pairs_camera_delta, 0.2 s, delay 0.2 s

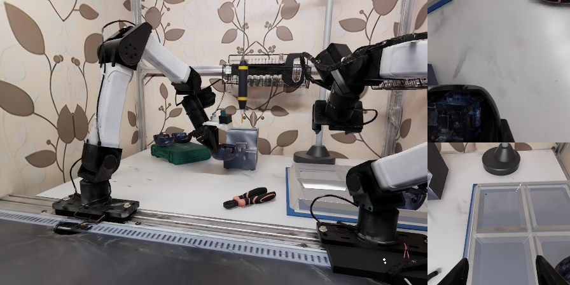R 309 -33 679, 22 42 88, 96 6 -27, 66. L 4 23 872, 46 89 5, -57 34 -75, 5. Camera 287, 0 -98 -18

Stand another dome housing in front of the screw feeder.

R: position x=-35 y=-48 z=+24 rotation rx=+12.2 ry=-19.2 rz=-5.1 grip=-1 | L: position x=+11 y=+52 z=-15 rotation rx=-2.7 ry=+8.3 rz=+2.0 grip=-5
